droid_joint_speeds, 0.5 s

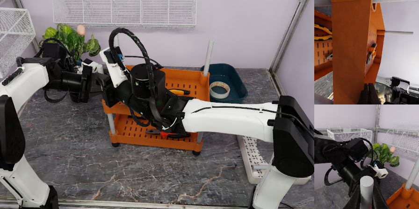R joints 64 93 73 19 15 -1, 275 143 341, 67 74 -1, 74 -67 1, 15. L joints -1 89 73 -47 70 -28, 325 139 247, 13 -94 -31, 4 -31 95, 0. Camera -249 -4 768, 69 -1 -72, 0 -100 1

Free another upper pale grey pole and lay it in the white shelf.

[-0.48, 0.18, 0.19, -0.01, -1.54, 0.02, 1.00, 0.00, 0.00, 0.00, 0.00, 0.01, 0.00, 1.00]
